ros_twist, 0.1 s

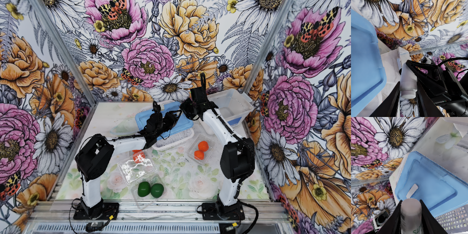R 475 -113 230, 61 43 -67, -35 -60 -71, 32. L 436 -93 232, 74 -67 -6, -13 -23 97, 31. Camera -123 -68 867, 64 -1 -76, 0 -100 1

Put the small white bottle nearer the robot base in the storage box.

right_twist: {linear: {x: 0.001, y: 0.002, z: -0.004}, angular: {x: -0.02, y: 0.00, z: -0.01}}
right_gripper: {position: 0.023}
left_twist: {linear: {x: -0.001, y: 0.001, z: -0.006}, angular: {x: 0.00, y: 0.00, z: 0.00}}
left_gripper: {position: 0.020}
